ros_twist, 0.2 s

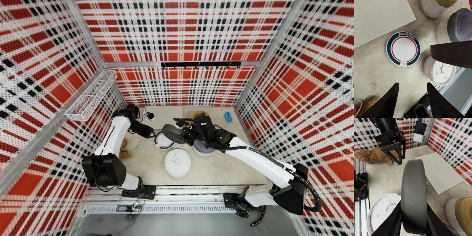R 271 74 263, 34 74 -59, 93 -36 8, 35. L 292 265 199, 15 -44 -88, -45 -83 34, 57. Camera -49 62 796, 64 6 -77, 8 -100 -1

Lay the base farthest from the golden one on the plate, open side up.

right_twist: {linear: {x: 0.020, y: 0.073, z: -0.133}, angular: {x: -0.89, y: -1.10, z: 0.31}}
right_gripper: {position: 0.000}
left_twist: {linear: {x: 0.146, y: 0.000, z: -0.089}, angular: {x: 0.41, y: 0.46, z: 0.72}}
left_gripper: {position: 0.043}
